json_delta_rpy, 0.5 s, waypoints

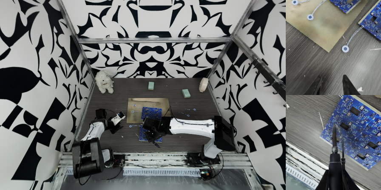R 117 40 94, 4 26 -96, 45 -87 -22, 23. L 229 252 53, 34 -52 -79, -81 -58 4, 33. Camera -131 93 900, 60 -2 -80, -3 -100 0

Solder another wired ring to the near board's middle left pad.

{"right": {"position": {"x": -0.3, "y": -1.6, "z": -5.1}, "rotation": {"roll": -0.9, "pitch": 0.3, "yaw": 0.0}, "grip": 0.00}, "left": {"position": {"x": 8.0, "y": 57.7, "z": 1.4}, "rotation": {"roll": 2.7, "pitch": -0.2, "yaw": 28.2}, "grip": 0.37}}
